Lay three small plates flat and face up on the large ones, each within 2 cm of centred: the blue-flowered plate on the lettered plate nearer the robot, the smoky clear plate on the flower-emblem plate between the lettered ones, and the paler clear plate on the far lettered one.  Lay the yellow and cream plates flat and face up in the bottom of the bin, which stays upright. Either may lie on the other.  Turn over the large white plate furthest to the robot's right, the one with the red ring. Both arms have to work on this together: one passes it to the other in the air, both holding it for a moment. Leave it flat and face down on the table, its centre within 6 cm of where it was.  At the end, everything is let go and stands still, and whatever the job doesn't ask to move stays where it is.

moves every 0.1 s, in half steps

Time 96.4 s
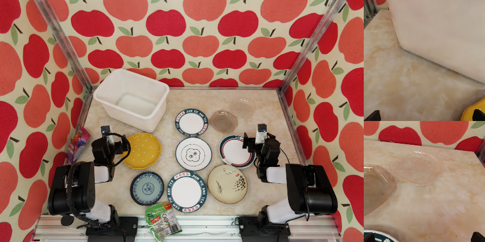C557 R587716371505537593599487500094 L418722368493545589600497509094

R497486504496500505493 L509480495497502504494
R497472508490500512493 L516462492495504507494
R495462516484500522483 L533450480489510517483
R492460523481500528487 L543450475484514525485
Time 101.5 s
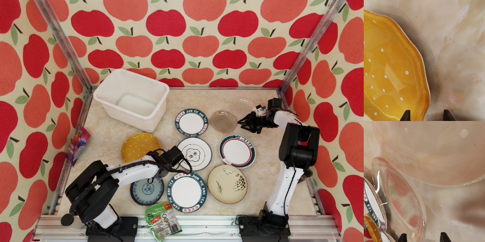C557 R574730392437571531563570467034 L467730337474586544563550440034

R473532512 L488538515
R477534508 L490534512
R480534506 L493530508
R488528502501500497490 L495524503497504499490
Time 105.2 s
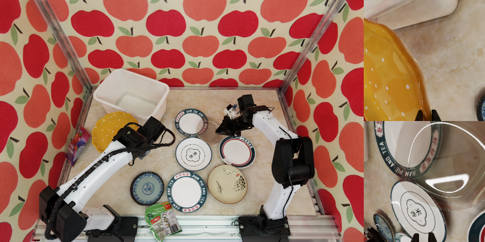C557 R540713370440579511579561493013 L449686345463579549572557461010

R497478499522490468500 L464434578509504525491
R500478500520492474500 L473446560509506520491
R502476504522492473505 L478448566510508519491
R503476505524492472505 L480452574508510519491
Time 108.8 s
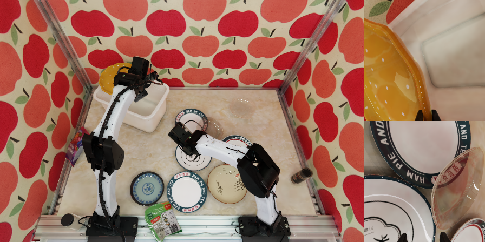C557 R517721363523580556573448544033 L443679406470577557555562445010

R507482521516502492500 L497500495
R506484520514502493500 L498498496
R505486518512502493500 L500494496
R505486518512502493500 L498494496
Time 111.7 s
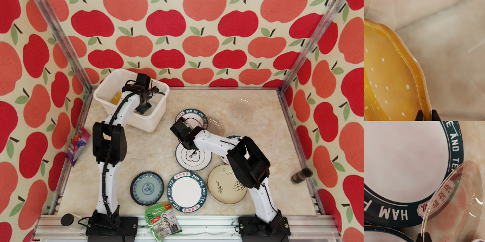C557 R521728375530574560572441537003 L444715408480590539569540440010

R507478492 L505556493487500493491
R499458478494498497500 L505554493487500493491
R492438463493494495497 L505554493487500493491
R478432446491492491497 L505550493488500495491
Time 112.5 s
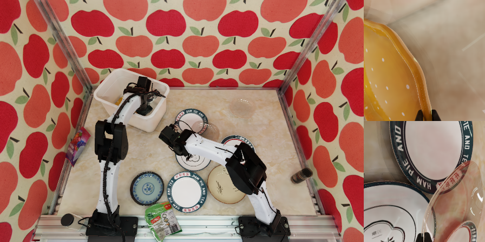C557 R512721362531577556561439550003 L445723408483592534571536439010

R482460419491492482497 L497498495
R478474416491492482497 L497498495
R478490416490492481497 L497498495
R487508419488494477497 L497498495
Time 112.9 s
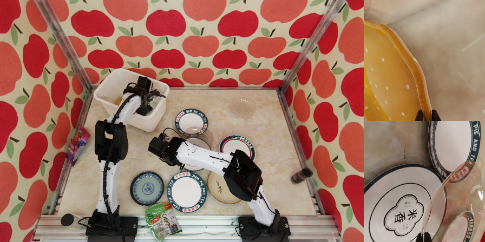C557 R503717350530577556553438557003 L445723408483592535571535439010

R495532430487496475497 L497498495
R501540443489498479497 L497498495
R507536458491500482497 L497498495
R513532473494502489497 L497498495
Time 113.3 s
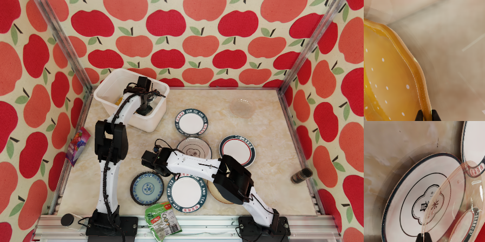C557 R500724342534577554545436562003 L445722408483592535571535439010

R514528484496504493497 L497498495
R517528489495504496497 L498498496
R517532489495504496497 L498498496
R519530488494504494497
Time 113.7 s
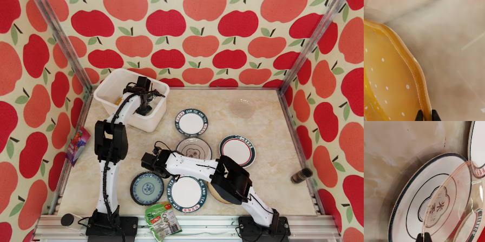C557 R500726341534577554545436562003 L445722407483593533571535439010

R517528489494504494497
R517528489495504496497
R519530488495504496497
R519530488494504494497
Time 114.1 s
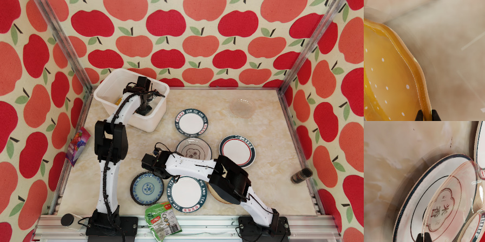C557 R500729341534577554545436562003 L445722407483593533572535439010

R519526488494504494497
R519520488494504494497
R519514488495504496497
R519514488495504496497
R519514488495504496497
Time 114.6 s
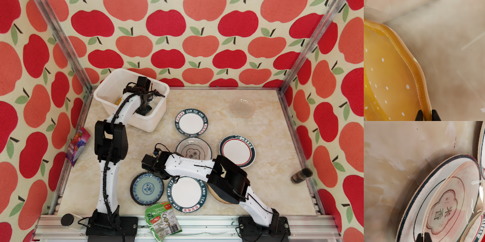C557 R500730341535577554546436562003 L445722407483593533572535439010

R519514488494502494497
R516512487494502494497
R514510488494502497497
R511508490494502497497
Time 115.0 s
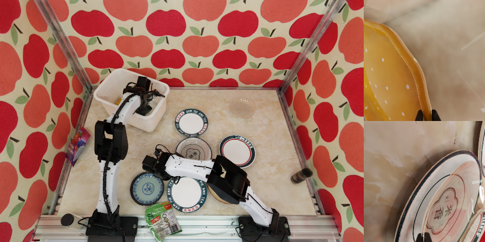C557 R501731341536576555545435561003 L445722407483593533572535439010

R509508491492502497497
R506506490493502499497
R505504493493500499497
R505504493493500499497
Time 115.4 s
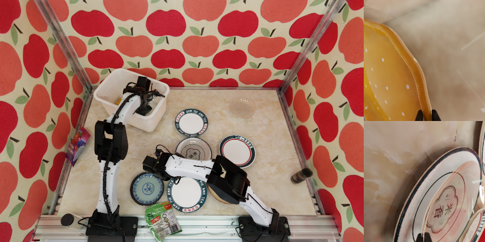C557 R502731341537575555545434561003 L445722407483593533572535439010

R503504494
R503504494
R501504493
R499504494
R499504494
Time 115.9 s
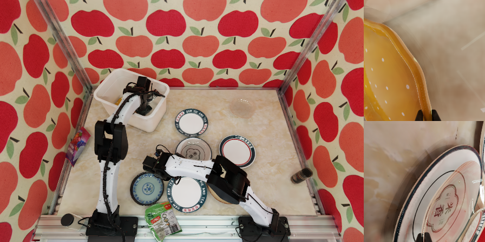C557 R502731341537575554544434561003 L445722407483593533571535439010

R500502496496500500514 L505518497
R501498497496500502506 L510536493
R497486499500500500507 L513548491
R491468509512498501500 L513556486
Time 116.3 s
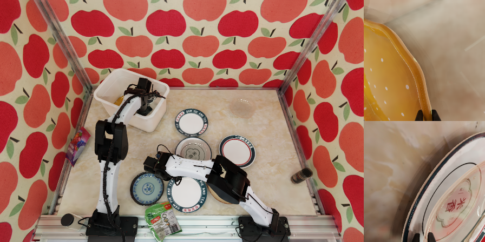C557 R503733337538579547545439566011 L445725408480591536571539441010

R483456507514498501500 L511544483496502497514
R475444504515498503500 L511534483493502495500
R480422506515504512500 L513520482492502493511
R489404513519510519500 L511504483494502494500
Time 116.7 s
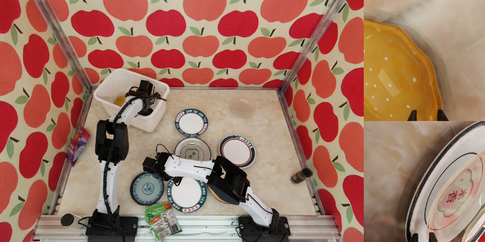C557 R503732335539581543544442568013 L445727407480591536570539440022

R516402535520522530505 L515492481493502495500
R533398555522530538505 L516482478493502495500
R551416570522536542505 L514452479493500490500
R555438582522538542500 L509430479491498487500
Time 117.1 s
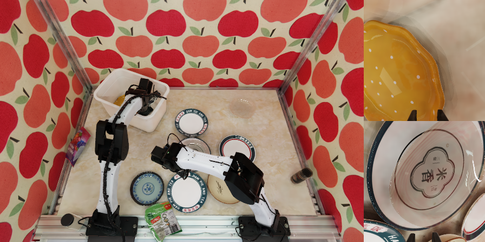C557 R509723335534587536559451564018 L445724408480591536570539440022

R530456570524528533500 L511440478491498487500
R517462566525522530500 L513438468488496481500
R512464566528522531500 L507448453480494479500
R523460569526524532500 L506442447478492475500
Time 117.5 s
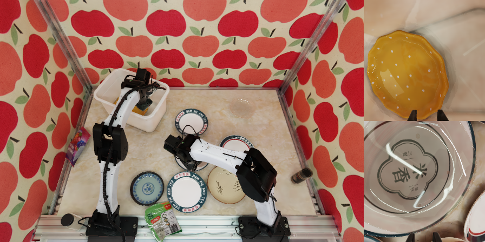C557 R518723340528592529573460555020 L447710409485591539572537441022

R530456579528526532505 L505440436478492471500
R533454584528528532505 L506456422472494469500
R532460582528526531500 L509462409470496468500
R516460569528518524500 L511472426475498475500
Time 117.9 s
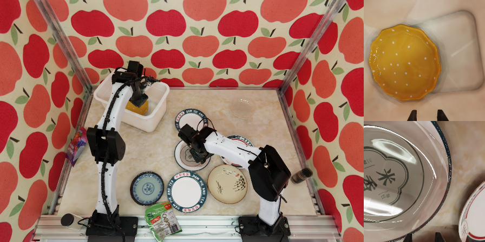C557 R526722345520595523585472544024 L446698404493594535577527442022

R517462570529518521500 L512468419478498471500
R525462573528520524500 L512468412477498469500
R536462581529522525500 L509468398474498464500
R530458574530518518500 L509484418476498472500
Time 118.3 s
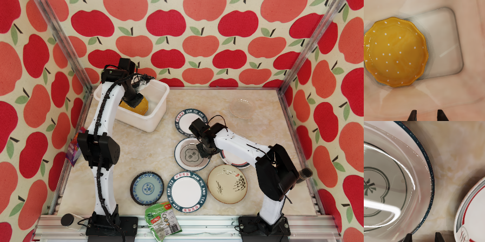C557 R533723350511597520593483533024 L445687393504595531580516442022

R528458578530518518505 L510504411472498469505
R528460578528518519505 L512520403468500469505
R540464581527522522500 L509528384463502465500
R535460574528518515500 L510516416473502471500
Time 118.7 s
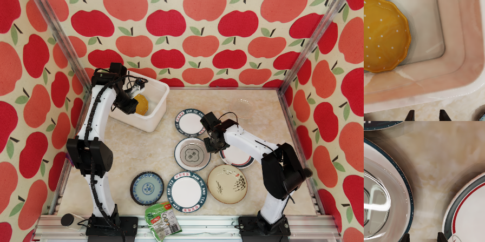C557 R538724355502598518597493523029 L443687381514597522581502442026

R535460574530518514500 L512520415473504471500
R534460577528518515500 L514532411471506470500
R546464582527522517500 L512550394464506467500
R541462578529520512500 L512538417471506470500
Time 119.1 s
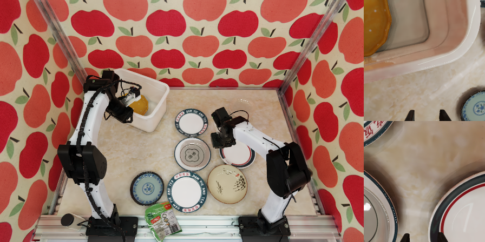C557 R544724360494598518599503513029 L441690370522597512581489442026

R542464575529520512505 L514538420471506470505
R542466575527520513505 L517542416471506470505
R550464582526522516500 L517554399464506467500
R546464578527520508500 L515542417472506472500
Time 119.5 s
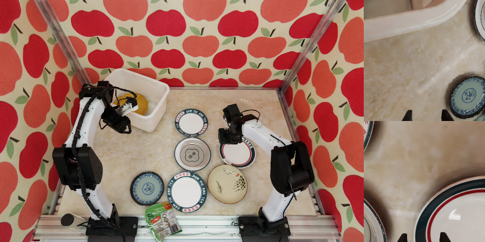C557 R551724364486597519599514502033 L440696360531595501578476443031

R547468577527520508500 L517542421473506471500
R546472578525520509500 L519546420472506469500
R556476584524522512500 L518556405466504466500
R552478577523520506500 L518542423471502470500
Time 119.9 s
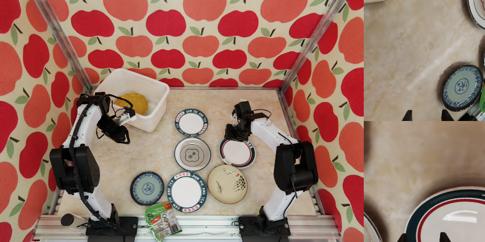C557 R556723368479595521597523495033 L439702352537593493575465444031

R553482578522520507500 L519542424472502469500
R552480581520522508500 L521546421472504469500
R558480589522524511500 L521556407464504467500
R553478583522522504500 L521542423469502471500
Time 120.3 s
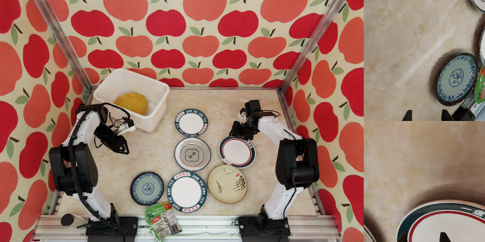C557 R562725372471593521594532486033 L438710343544588482571454447031

R556478584522522504500 L523542427469502471500
R556476586522524507500 L522552423465502469500
R565478592522526511500 L523566406459502465500
R558478580521524505500 L522552423464500470500
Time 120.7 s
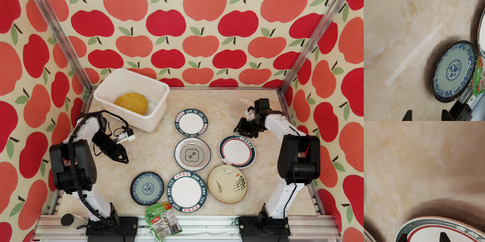C557 R570726378463589525587543475033 L437718334550582472566443451031

R566482583519526506500 L523548424464500470500
R574482588517530511500 L523546424464498470500
R566482587518526509500 L525542423464498470500
R580486587516530509500 L525524437468496474500
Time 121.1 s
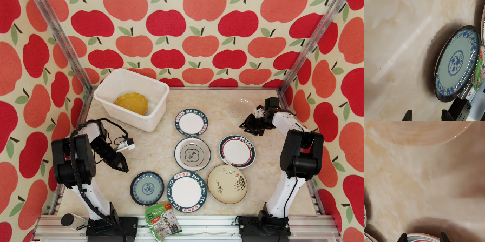C557 R577726384456585530578552465033 L437726327554576463561435455031

R584484587515532512500 L527504456478496480500
R573482583516528509500 L527494465481494481500
R571486578515526508500 L528494463479494482500
R567486571514524506500 L528492463477494483500
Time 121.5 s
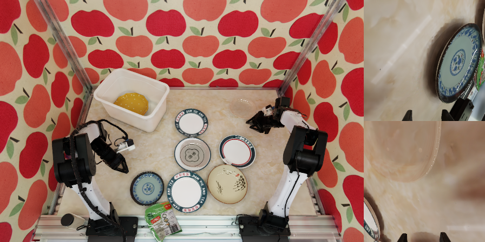C557 R585727389451580535567560456033 L437727327554575463560434454031

R565486572514524504500 L527492461477492483500
R561486568514522501500 L524492465478494484500
R558486562512520498500 L519490472483494489500
R553486558513518495500 L510492485489496492500
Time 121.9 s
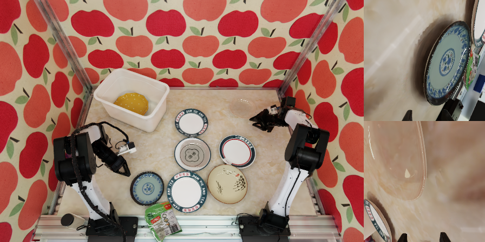C557 R591727394446574539556567451033 L440727323560569459556427461031

R550486555514516493500 L505494493494498497500
R547488550511514492500 L500496496
R547490550513514491500 L499500498
R548490552512514489500
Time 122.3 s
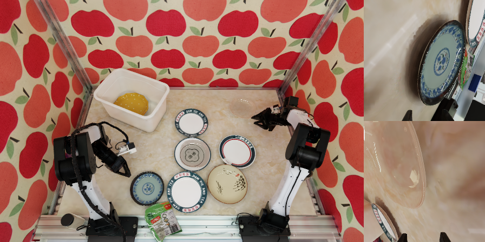C557 R593727396444572542550569448033 L441726322561567458556425463031

R548492547512514489500
R543490547511512487500
R539488543512510485500
R535488540512508485500
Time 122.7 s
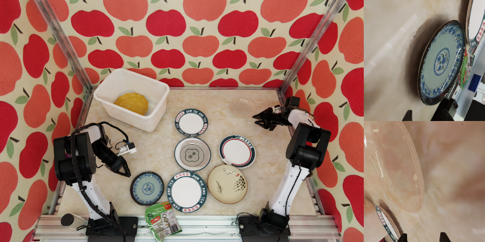C557 R594727398443571543548570447033 L441726322561567458556425463031

R534488539511508483500
R536490538513508482500
R536492538511508483500
R533496532510508481500
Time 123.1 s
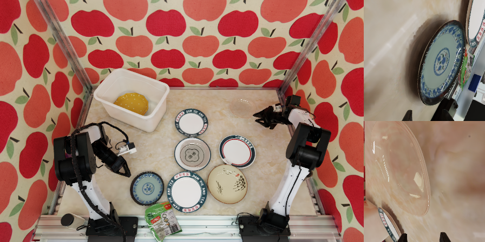C557 R596726400445570546548571449033 L441726322562567458556425463031

R527500522506506486500
R519504510502504487500
R512504505501502493500
R505504502
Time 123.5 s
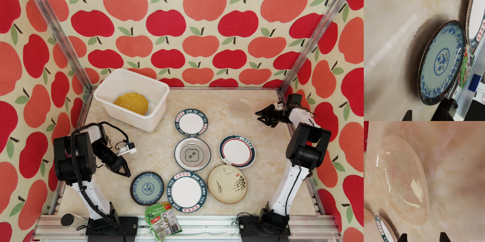C557 R599726402450572548551570449033 L441726322562567458556425463031

hold
hold
hold
hold
R494504506 L504510500
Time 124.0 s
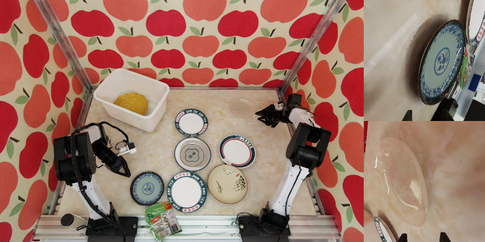C557 R599726402450572548551569449033 L440726322561567458556425463031

R489510513502496499500 L508518498
R483520518 L516528492
R480526517 L524534485
R474526518 L529534482
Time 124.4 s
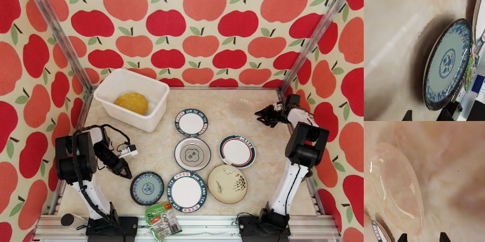C557 R599730404451572548552569450033 L442730321560567457556426463031

R468524521 L531530486
R470522520 L528526490503496496500
R473520521 L530524493503494496500
R478516518 L527520495503494496500
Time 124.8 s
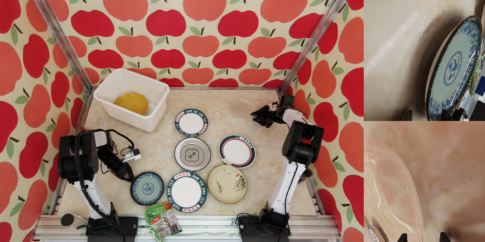C557 R595734407450572548552569450033 L445734318559568456556426463031

R482512517 L524516499503494496500
R486508512501500502490 L519514501503494496493
R489510506500498500490 L513514502504496498493
R490510503498498501483 L509514504504498498486
